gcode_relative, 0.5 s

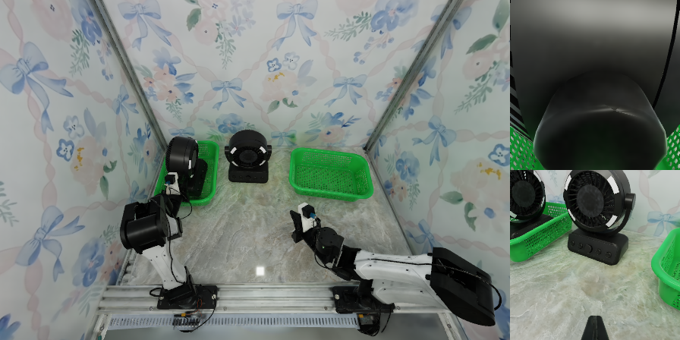R 245 -66 175, 86 48 -18, 48 -88 -1, 0. L 423 392 135, 100 -5 -7, -6 -100 -3, 35. Camera -114 76 882, 63 0 -78, 0 -100 0

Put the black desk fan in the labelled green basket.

T1 G91 G1 X54.6 Y0.5 Z-4.8 A-0.7 B0.4 C9.0 S40.0
T2 G91 G1 X-7.3 Y0.7 Z9.0 A-0.1 B0.2 C-0.2 S58.0
